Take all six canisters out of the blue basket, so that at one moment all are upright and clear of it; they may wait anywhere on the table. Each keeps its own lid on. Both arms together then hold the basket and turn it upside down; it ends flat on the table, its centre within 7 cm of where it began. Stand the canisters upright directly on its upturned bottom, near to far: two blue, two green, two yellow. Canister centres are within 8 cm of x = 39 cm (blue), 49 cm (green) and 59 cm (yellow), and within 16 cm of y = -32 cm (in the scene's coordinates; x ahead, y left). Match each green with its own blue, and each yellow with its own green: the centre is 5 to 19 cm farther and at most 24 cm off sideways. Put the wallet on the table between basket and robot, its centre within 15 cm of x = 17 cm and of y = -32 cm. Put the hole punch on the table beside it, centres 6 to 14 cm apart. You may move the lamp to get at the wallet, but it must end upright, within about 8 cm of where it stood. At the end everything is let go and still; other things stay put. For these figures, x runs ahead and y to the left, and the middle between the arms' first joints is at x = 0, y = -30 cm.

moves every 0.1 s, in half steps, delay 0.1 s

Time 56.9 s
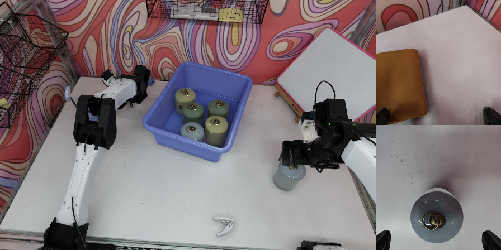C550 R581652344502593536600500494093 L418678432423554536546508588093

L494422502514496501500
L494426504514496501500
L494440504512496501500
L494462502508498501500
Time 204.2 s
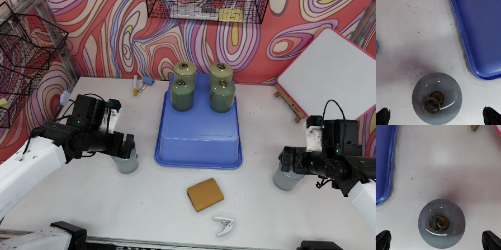C550 R580648343501580561600502496093 L447650358517582555596500471093

R510516495492504497500
R506512498494502496500
R504506498
hold
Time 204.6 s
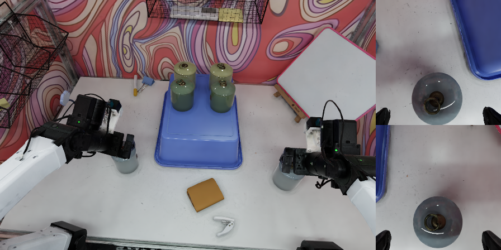C550 R581650342504581558600500494093 L447651358517582555596500471093

hold
hold
hold
R499522508 L502522504
R501544514 L503544510
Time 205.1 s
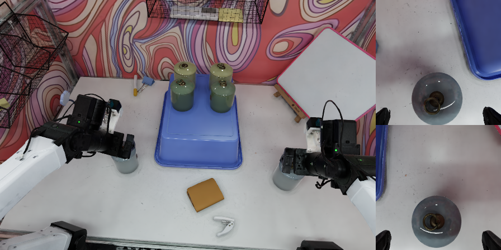C550 R581651342504582557600499493093 L447651358517582555596500471093

R501558520 L503560512
R502552526506500500500 L505560516
R502542530512500501500 L505550518506498500500
R502538530514500501500 L505546520508498497500
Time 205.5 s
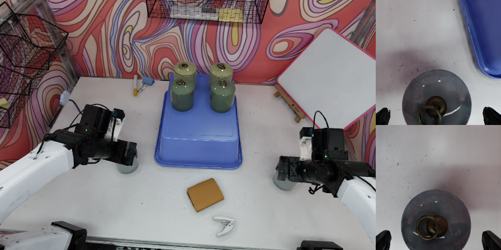C550 R581662341504585553600499493093 L447662358516584552596500472093

R502540528514500501500 L505546518510500497500
R500540526514498501500 L505548516510500497500
R500520526514498501500 L503526516508500497500
R500498526514498501500 L503504516508500497500
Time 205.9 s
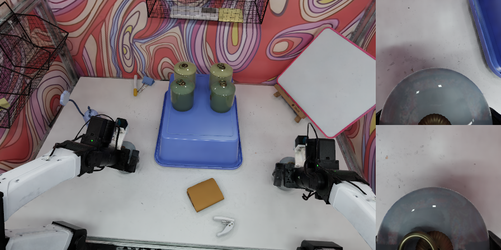C550 R582672342505585553600499493093 L447672358516584552596500472093

R498482526514498501500 L505488518510500497500
R497484520510498501500 L505488512508500499500
R497488516508498499500 L502492506
R497488514506498500500 L502494504
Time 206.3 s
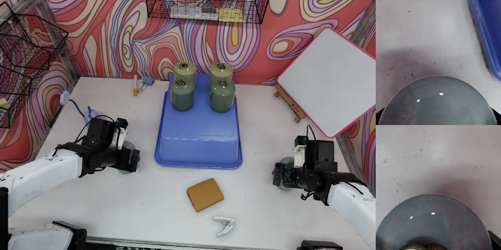C550 R582672343505583555600499492093 L448672360516583554596500472093

R497490512506498500500 L502496502
R499492508 L502496500
R498494506502498502473 L502496500500500500473
R498496504502498500473 L500496500500500500473
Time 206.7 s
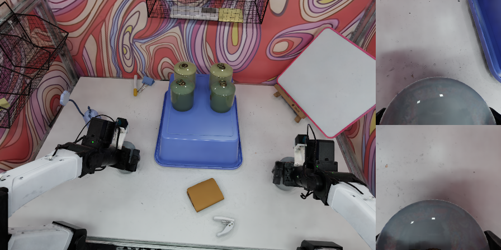C550 R582672345505582557600499493087 L448672360516582555596500472087

R498496502502498500485 L500498500500500500486
R500496502500500500488 L500496502500500500488
R500496502500500500487 L500498500500500500488
R500496502500500500487 L500498500500500500488
R500496502 L500498500
R500496502
R500496502
R500496502
R498450502 L500454500
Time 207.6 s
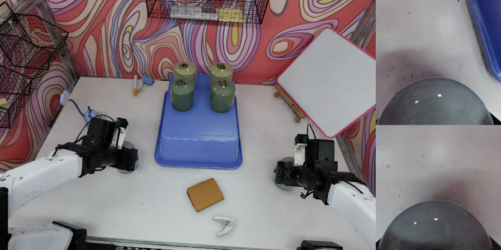C550 R582672345504582557600500493079 L448672360516582555596499472080

R496404502 L500410500
R481374515506494500490 L502370504
R466366525508488499490 L505342514510500497490
R455408519502484500490 L503358512508500497490
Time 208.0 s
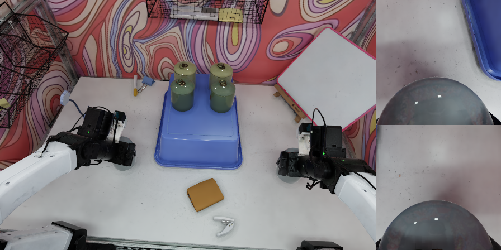C550 R580658347503582558600500495079 L447660359516584553596500472080

R459448513496486500490 L500386500
R463474511494490500490 L500408494
R461472517496490500490 L510414499
R456458527502488500490 L523410510
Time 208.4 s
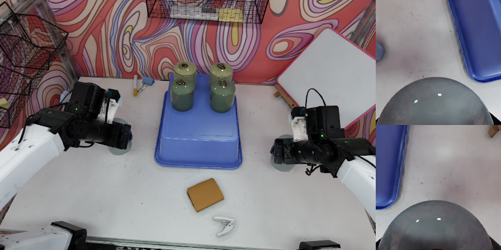C550 R573649350497583556600500506079 L448642360516583554596500472080

R462454531508490499490 L529420516
R456448535508488501490 L544436525504502498490
R452448536506488502490 L554450528
R443442542506484500490 L569462537504502498490
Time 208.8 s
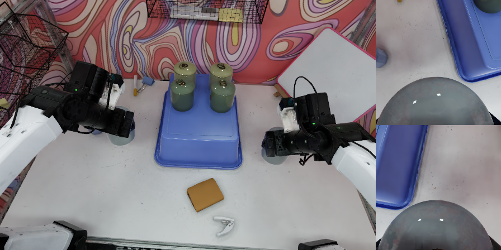C550 R565643354492583554599500515079 L453631361517583552595500469080

R439440543508482501490 L575464543506500498490
R439440543506482502490 L576464547508500495490
R439442541506480502490 L576462549510498495490
R437442539504478502490 L578460549510498495490
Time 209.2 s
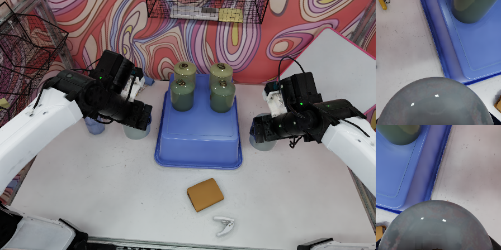C550 R555635360487583554597499525079 L465629365518585550593501465080

R434442537504476502490 L578462549510498495490
R432442535504476502490 L580462548510500493490
R430444535504476502490 L578464547510500493490
R430446533502476502490 L578466547510500495490
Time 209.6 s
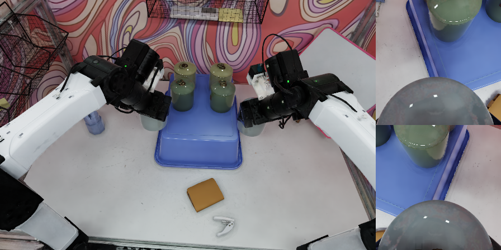C550 R545627367481583553594499535079 L477625371520585549592501462080

R432446531502474502490 L579466544508500495490
R430450531502474502490 L577482543508500495490
R430456531502472502490 L573500541508498495490
R438494525500476502490 L548532531508498495490
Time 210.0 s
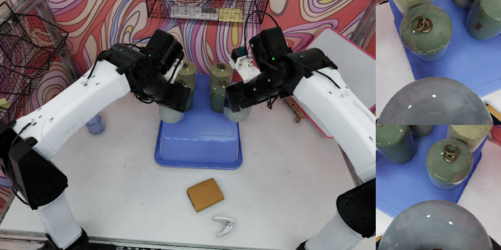C550 R535619374475583551589498546079 L489624376522584549591501459080

R449530518500478502490 L532550528508496495490
R468562506500486502490 L520556525510496493490
R478570508502490504490 L516548523512496493490
R483550509506494506490 L518520525515496489490
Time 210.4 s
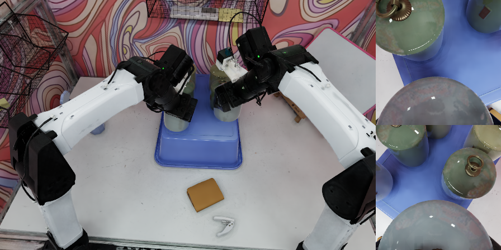C550 R529626376472585544584499554079 L492636376519587545591502458080

R483520513513496509490 L518496527519496487490
R483500517519496511490 L516492523517496489490
R485500513519498511490 L511494517513496491490
R486496507517498511490 L509498513512496493490
